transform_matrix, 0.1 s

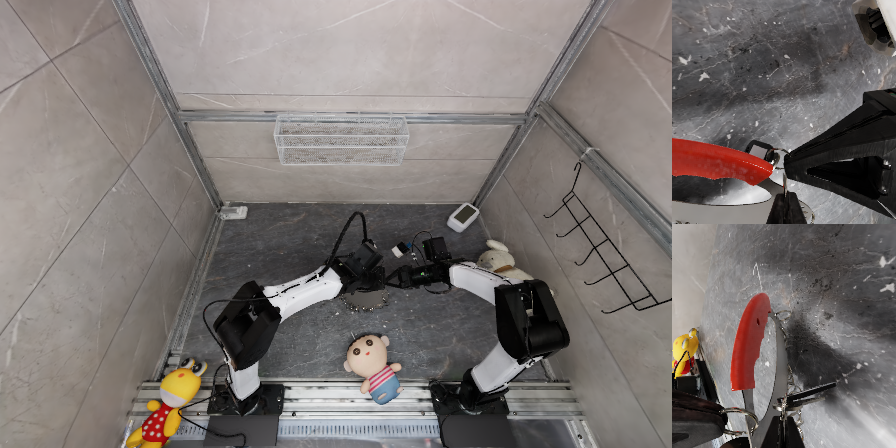R 314 -103 104, 8 84 -53, 31 -53 -79, 3. L 304 -68 134, 34 -52 -78, -22 -85 47, 2. Camera -96 75 905, 63 -1 -78, 0 -100 1
right matrix: 0.946 0.314 0.080 0.314 0.105 -0.530 0.841 -0.103 0.307 -0.788 -0.534 0.104; gripper: 0.003
left matrix: 0.916 -0.216 0.337 0.304 -0.010 -0.854 -0.520 -0.068 0.400 0.473 -0.785 0.134; gripper: 0.002

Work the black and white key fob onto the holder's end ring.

right matrix: 0.946 0.313 0.081 0.314 0.104 -0.531 0.841 -0.103 0.306 -0.787 -0.535 0.104; gripper: 0.000
left matrix: 0.923 -0.207 0.323 0.300 -0.016 -0.861 -0.508 -0.065 0.383 0.464 -0.799 0.129; gripper: 0.000
